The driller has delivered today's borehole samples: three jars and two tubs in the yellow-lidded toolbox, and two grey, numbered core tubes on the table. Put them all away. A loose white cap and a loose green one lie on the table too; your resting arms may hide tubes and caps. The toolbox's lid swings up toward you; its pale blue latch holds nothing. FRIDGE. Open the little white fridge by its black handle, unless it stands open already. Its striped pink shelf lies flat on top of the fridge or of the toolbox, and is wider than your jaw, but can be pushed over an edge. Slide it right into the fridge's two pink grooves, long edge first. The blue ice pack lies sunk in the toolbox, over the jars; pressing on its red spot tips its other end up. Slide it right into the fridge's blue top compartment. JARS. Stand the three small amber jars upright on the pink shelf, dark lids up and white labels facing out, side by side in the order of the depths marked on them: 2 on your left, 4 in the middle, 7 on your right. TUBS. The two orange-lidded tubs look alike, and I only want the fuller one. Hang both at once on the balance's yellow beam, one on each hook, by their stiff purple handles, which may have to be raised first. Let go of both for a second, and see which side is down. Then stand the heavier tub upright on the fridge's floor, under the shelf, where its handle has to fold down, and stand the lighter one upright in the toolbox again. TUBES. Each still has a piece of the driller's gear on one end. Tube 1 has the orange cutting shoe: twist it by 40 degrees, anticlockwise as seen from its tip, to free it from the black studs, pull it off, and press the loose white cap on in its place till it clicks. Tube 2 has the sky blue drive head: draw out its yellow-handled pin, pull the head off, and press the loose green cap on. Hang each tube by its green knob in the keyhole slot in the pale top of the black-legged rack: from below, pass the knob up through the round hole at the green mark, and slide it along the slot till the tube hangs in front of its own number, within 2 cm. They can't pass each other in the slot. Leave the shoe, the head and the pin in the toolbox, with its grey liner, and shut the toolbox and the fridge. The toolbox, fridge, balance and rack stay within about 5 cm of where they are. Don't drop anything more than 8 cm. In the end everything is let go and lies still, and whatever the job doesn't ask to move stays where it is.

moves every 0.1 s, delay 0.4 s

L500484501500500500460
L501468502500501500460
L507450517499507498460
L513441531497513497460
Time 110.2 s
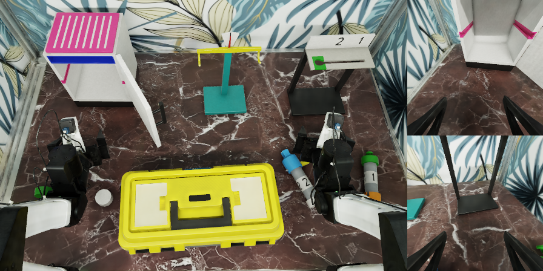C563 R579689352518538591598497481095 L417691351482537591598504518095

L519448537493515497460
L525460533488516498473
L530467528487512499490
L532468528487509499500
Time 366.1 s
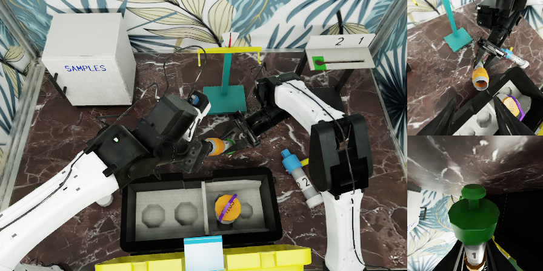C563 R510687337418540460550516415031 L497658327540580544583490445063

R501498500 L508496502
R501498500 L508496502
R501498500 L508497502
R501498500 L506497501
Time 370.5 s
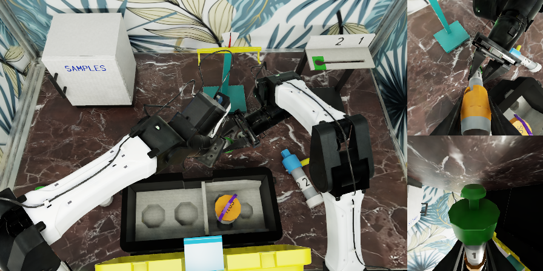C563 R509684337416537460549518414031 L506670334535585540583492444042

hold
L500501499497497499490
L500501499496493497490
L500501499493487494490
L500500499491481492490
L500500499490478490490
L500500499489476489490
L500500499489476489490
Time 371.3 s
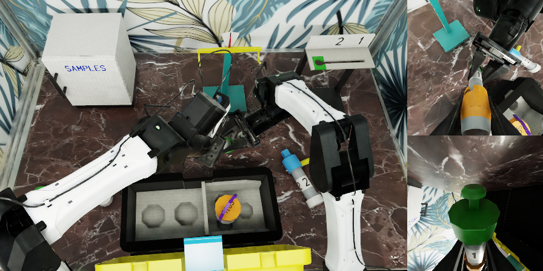C563 R509684337416537460549518414031 L506670333535585540584490446042

L500500499489476489490
L500500499489475489490
L500500499489475489490
L500500499488475489490
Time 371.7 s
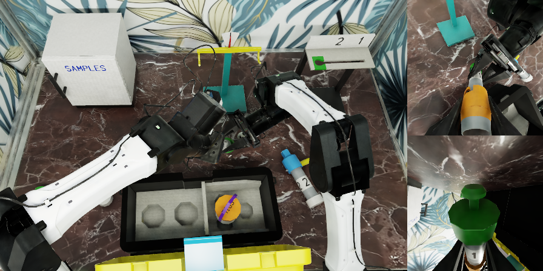C563 R509684337416538460549518415031 L506670334535585539591479464042

L500499500489475489490
L500499500492481492490
L501499499494488494490
L500500500497493497490
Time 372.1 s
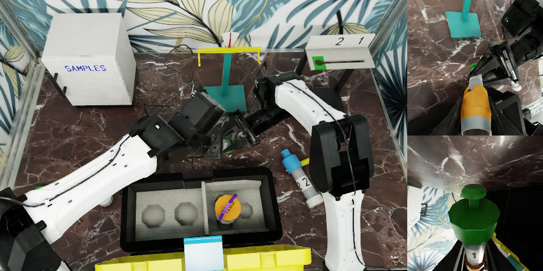C563 R509684337416538460549518414031 L506670334535585539594467488042

L500499500498496498490
L500496498499497499490
L498493496
L497489495
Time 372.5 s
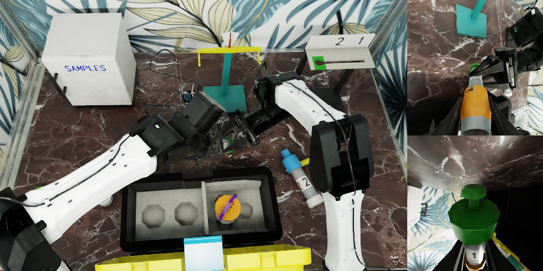C563 R509684337416537460549518414031 L505670333535585539592460506042

L495487494
L494484493
L493481492
L493479491
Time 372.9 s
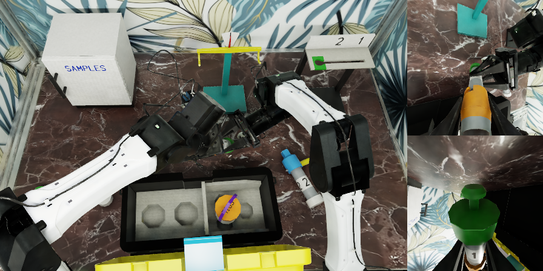C563 R509684337416537460549517414031 L505670333535585539591460507042

L492476490
R501502502 L492474489
R502503502 L491472488501498497490
R502503503 L490469487501498497490
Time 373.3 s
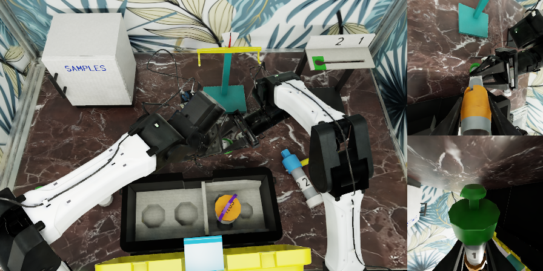C563 R508684336416536459549517414031 L505669333534586538592461508042

R503504503 L490466486501498497490
R504504503503500498490 L488460484501499497490
R504505504503500498490 L486455482501499496490
R505507504503500498490 L487457482502498496490
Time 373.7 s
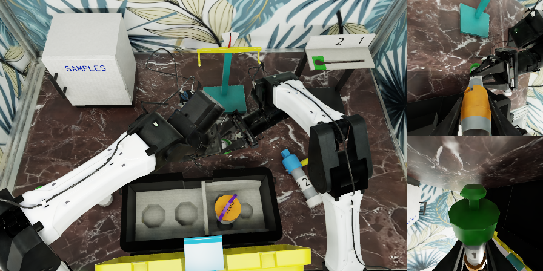C563 R507683336416535459549517414031 L504669332533587538592462508042

R505510504502500497490 L487461483502498496490
R506513505502500496490 L488464484501498496490
R507513505502500496490 L489465485501498496490
R507513505502500496490 L489466485501498496490
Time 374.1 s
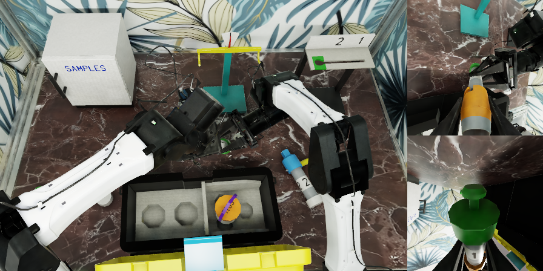C563 R507681335415533459549517414031 L503666332533587537592462508042

R507514505502500496490 L489467485502498496490
R507514505502500496490 L490467485502498496490
R507514505502500496490 L490467486502498496490
R507514506503500496490 L490469487501498496490
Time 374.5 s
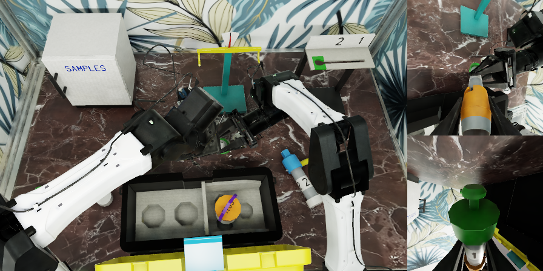C563 R506680335415533459548517414031 L503665331533587537592462508042

R505511503 L495480491
R499507495497498498490 L500503502
R495504490495497499490 L504519508499500504490
R493502489495497500490 L504520509500500504490
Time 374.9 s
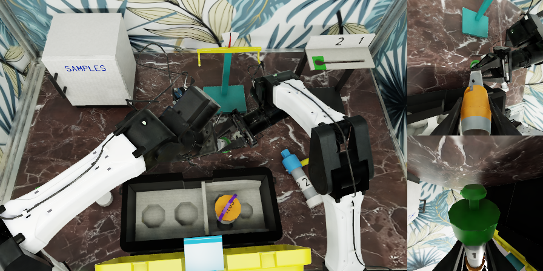C563 R507682337415536460548520415031 L501659328534586538591460509042

R494499491496498500490 L503515508
R496496494 L502506507
R499496497 L502499507503500500490
R500497499 L501497506
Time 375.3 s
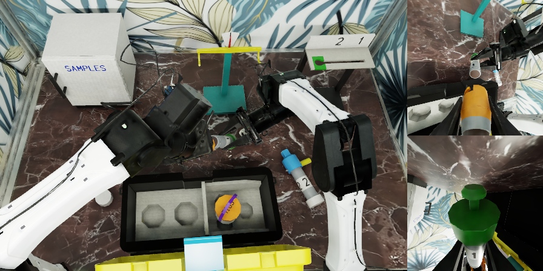C563 R510685339415538463547520414031 L500654325536585537590457510042

R500497500 L500498503
R500497501 L500499502
R500497501
R500497501
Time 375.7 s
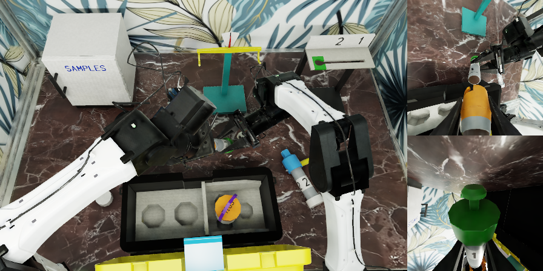C563 R509685337416538460549517414031 L500657326535586537591459510042

R500498501
R500498501
R500498501
R500498501
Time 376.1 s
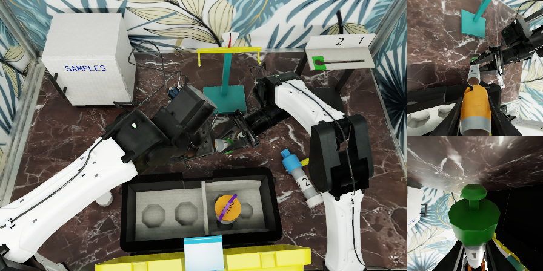C563 R509685337416537460549517414031 L501657327535585538591459509042

hold
hold
L497502485495501501490
L494506470491501503490
L492506468490501504490
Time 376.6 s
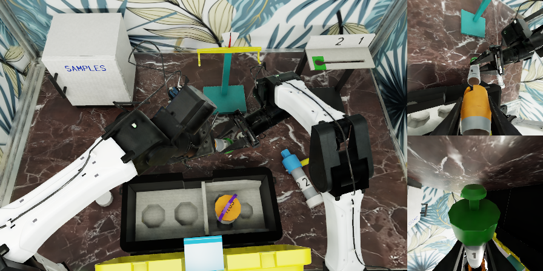C563 R509684337416537460549517414031 L501657327535585538591459509042

L491505458489502505490
L488504452489502505490
L486503446489502506490
L486501456491501505490
L481507460491501505490
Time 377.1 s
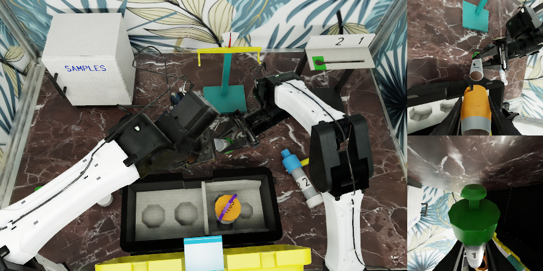C563 R509684337416537460548517414031 L500659322532588534592463509042

L477516462491502507490
L474522457490503508490
L477528463490503508490
L479533472490502508490
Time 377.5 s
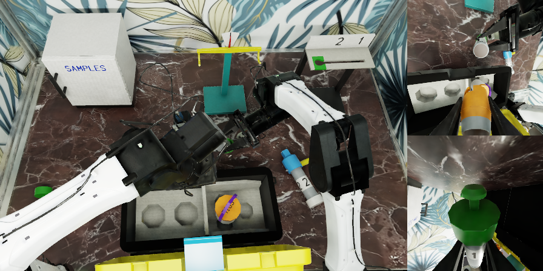C563 R509684337416537460548517414031 L500660310529592526595468507042

L483529482492500507490
L490516488494500504490
L495505493497499501490
L497512493495499503490
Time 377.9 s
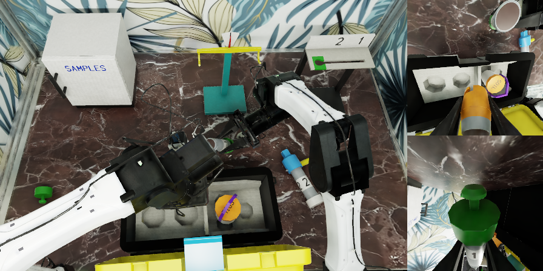C563 R509684337416537460548517414031 L494668300521596517597478506042

L496522493493499506490
L495530493491499509490
L494532492491499510490
L494527492492499509490
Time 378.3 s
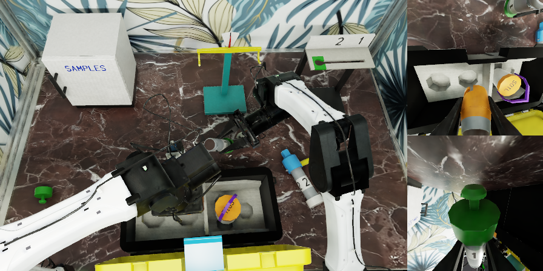C563 R509684337416537460548517414031 L491673298517598514598482506042

L494517492494499506490
L493514493494499505490
L493513493494499505490
L493514492494499505490
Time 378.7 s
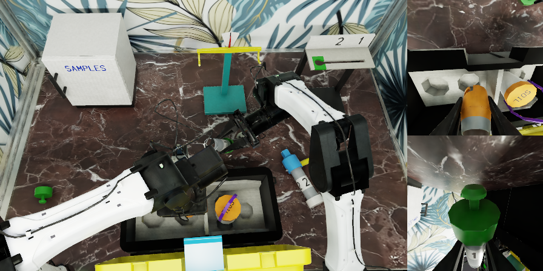C563 R509684337416537460548517414031 L491680298510599509599490507042

L493515491494499506490
L493513491494499505490
L492514492494499506490
L492512492494499505490
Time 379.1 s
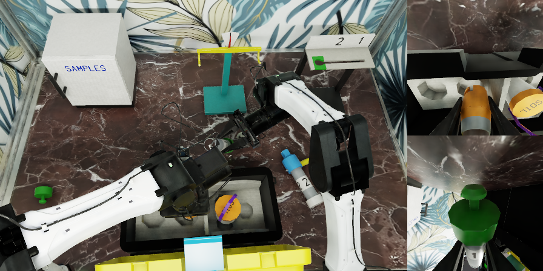C563 R509684337416537460548517414031 L492684298506600506600493507042

L493509492495499504490
L493505492496499503490
L493504492496499503490
L493504492496499503490
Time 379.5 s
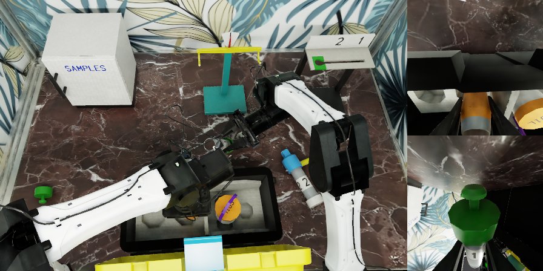C563 R509684337416537460548517414031 L492687298503600504600497507042

L493504492496499503490
L493504493496499503490
L494504493497499503490
L494503494497499502490
L495503495498499502490
L494503496498499502490
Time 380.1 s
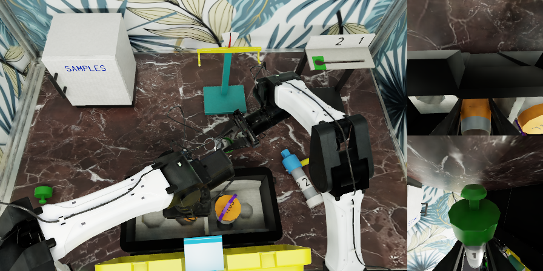C563 R509684337416537460548517414031 L492688297502600503600498507042

L495503496
L494503496
L495503496
L495503496498501502490
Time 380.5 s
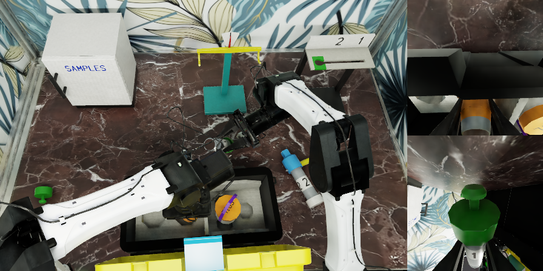C563 R509684337416537460548517414031 L491688297502600502600498508042

L495503496498501502490
L495503496498501502490
L495503496498501502490
L495503496498501502490
L495503496498501502514
L495503496498501502510
L495503496498501502508
L505497503
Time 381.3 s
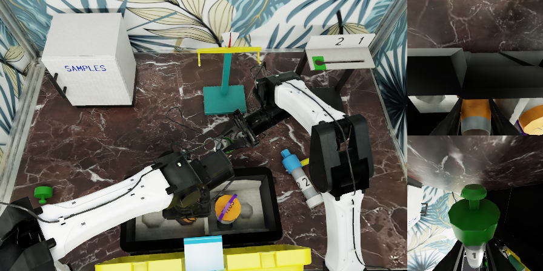C563 R509684337416537460548517414031 L491688297502600502600498508042

L509494507503500497500
L508494507503500497500
L508494507503500497500
L506495505503500497500
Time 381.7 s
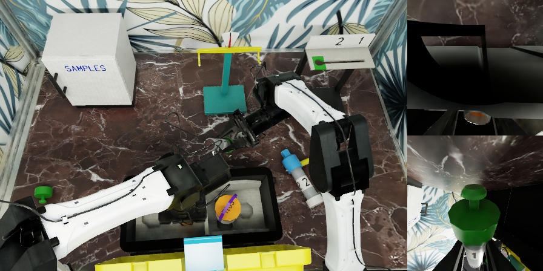C563 R509684337416537460548517414031 L488690294497600497600503508052

L505483505505500494500
L504470504507500491500
L499449503505500494500
L495432503503500499500
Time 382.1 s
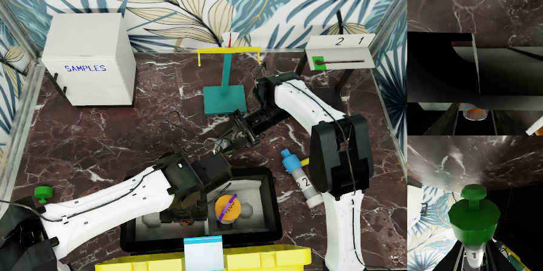C563 R509684337416537460548517414031 L489689295498600498600502508052

L478443503504498500500
L458465499505496501500
L440485497505495502500
L454490499505496502500
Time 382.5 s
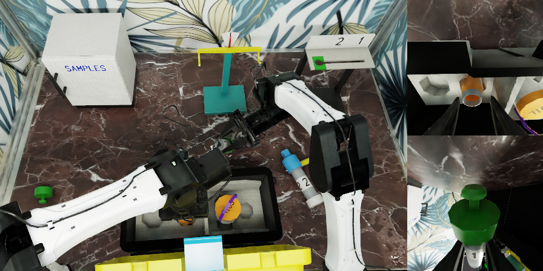C563 R509684337416537460548517414031 L491681296504600502600495508052

L460491503508497499500
L461495505509498497500
L453496507510497496500
L465492508510498496500
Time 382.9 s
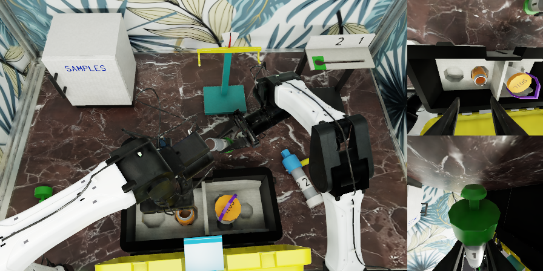C563 R509684337416537460548517414031 L482668297508599507599492512052

L468494509509500496500
L466501509507502497500
L457504509506502496500
L470501505506503496500
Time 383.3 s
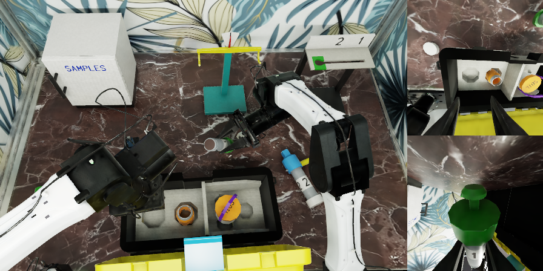C563 R509684337416537460548517414031 L469666297510599513598488516052

L473502505505507496500
L473507506503509496500
L463511508502508496500
L474508505502509496500
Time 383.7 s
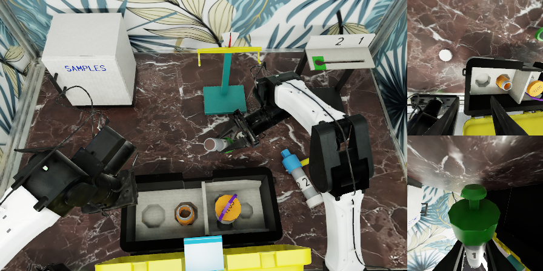C563 R509684337416537460548517414031 L456666300512597519597484519052

L481513506504512498500
L483520509505513500500
L476528513505511502500
L483519512506509502500
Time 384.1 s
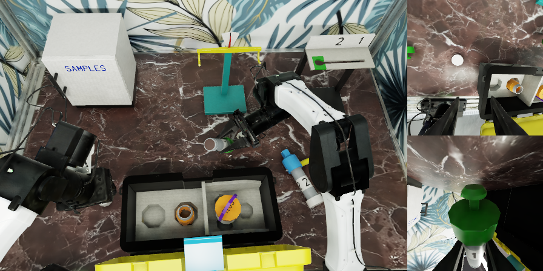C563 R509684337416537460548517414031 L443668302514597520597482518052

L492522516508509504500
L497529519508508507500
L496536520508506509500
L496530520508504509500
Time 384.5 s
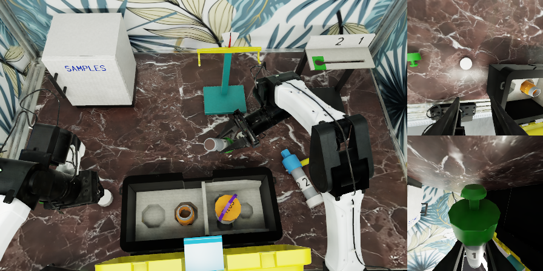C563 R509684337416537460548517414031 L435675303514597518598484511052

L496524520509502507500
L497519518509501505500
L498519514507501504500
L499516511506501503500
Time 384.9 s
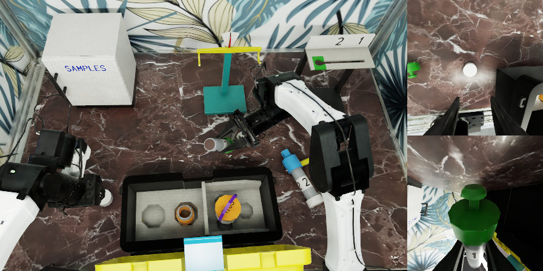C563 R509684337416537460548517414031 L434684306510598519599489504052

L499513510505501502500
L499511509505500502500
L500511508505500502500
L499511506504500502500
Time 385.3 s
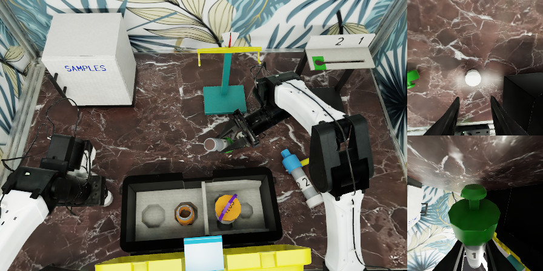C563 R509684337416537460548517414031 L433691309506597523600493502052

L500511506504500502500
L499509505503500501500
L500507505503500501500
L499504504503500501500
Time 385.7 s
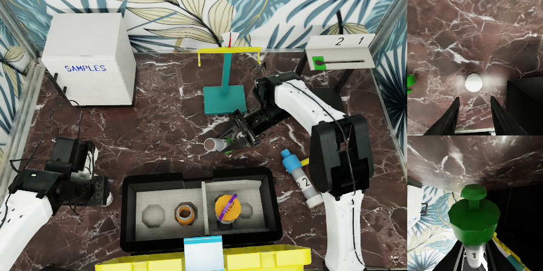C563 R509684337416537460548517414031 L433694310505597525600495501052

L499503503
L499503502
L499503502
L499503501
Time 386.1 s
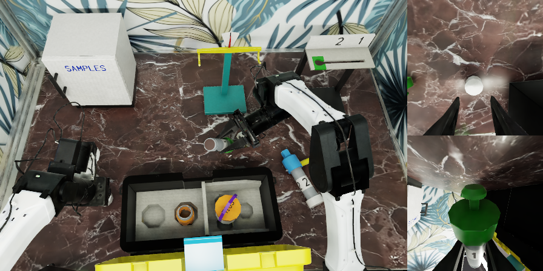C563 R509684337416537460548517414031 L433696311504597525600495501052

L500502501
hold
L500498502
L500498501
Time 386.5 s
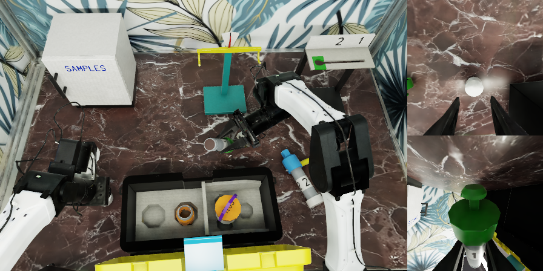C563 R509684337416537460548518414031 L433697311504596526600496501052

hold
hold
hold
hold
